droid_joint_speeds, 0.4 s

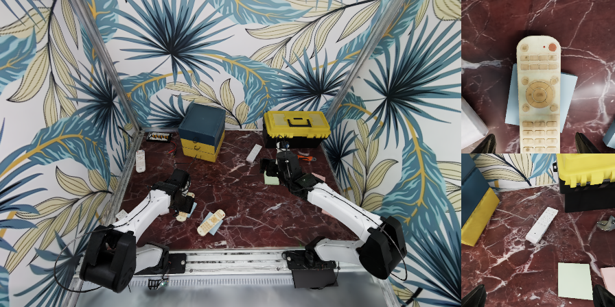R joints 31 72 52 -15 19 24, 357 -159 209, 81 11 -58, 2 -99 -16, 94. L joints -18 72 41 -46 -2 -4, 219 235 67, 19 -5 -98, -25 -97 0, 67. Camera -113 76 901, 60 -6 -80, -3 -100 5

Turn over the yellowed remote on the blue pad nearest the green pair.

[0.00, 0.00, 0.00, 0.00, 0.00, 0.00, 0.00, -0.03, 0.15, -0.23, 0.36, -0.02, -0.02, 0.29]
